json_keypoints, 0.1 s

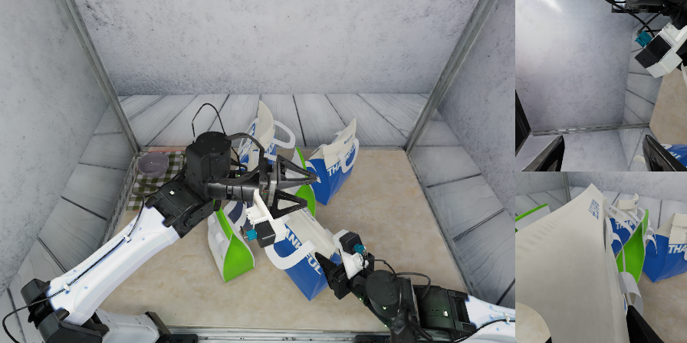R 156 -114 252, 81 51 -30, 54 -84 4, 46. L 186 -41 443, -3 -99 -10, -2 10 -99, 71. Camera -142 41 870, 66 1 -75, 1 -100 -1
{"right": {"points": [58.6, -174.5, 287.4, 138.0, -85.9, 250.6, 173.6, -141.4, 253.2]}, "left": {"points": [188.8, 78.7, 454.3, 184.6, -36.2, 397.4, 186.5, -45.2, 487.6]}}

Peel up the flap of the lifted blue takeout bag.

{"right": {"points": [59.7, -174.0, 297.3, 154.1, -105.1, 268.2, 164.4, -122.2, 268.2]}, "left": {"points": [188.4, 83.5, 461.4, 185.4, -32.3, 406.6, 185.9, -39.8, 496.3]}}
